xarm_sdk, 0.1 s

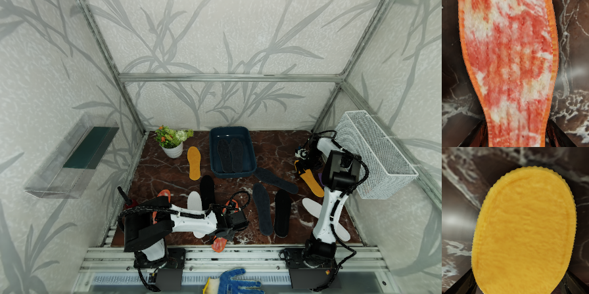R 415 -414 13, -6 -2 -100, 30 -96 0, 79. L 114 41 14, 22 -9 -97, -39 -92 0, 57. Camera -119 57 878, 64 0 -77, 0 -100 0
right.set_servo_cartesian([415.2, -413.5, 13.4, -179.9, 3.6, 17.2])
right.set_gripper_position(712)
left.set_servo_cartesian([114.4, 40.6, 14.0, -179.9, -14.0, -23.2])
left.set_gripper_position(514)

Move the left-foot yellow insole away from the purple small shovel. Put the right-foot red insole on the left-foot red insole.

right.set_servo_cartesian([410.0, -402.1, 52.6, -179.6, 3.9, 16.7])
right.set_gripper_position(590)
left.set_servo_cartesian([114.0, 55.1, 42.6, -179.9, -13.2, -23.2])
left.set_gripper_position(378)
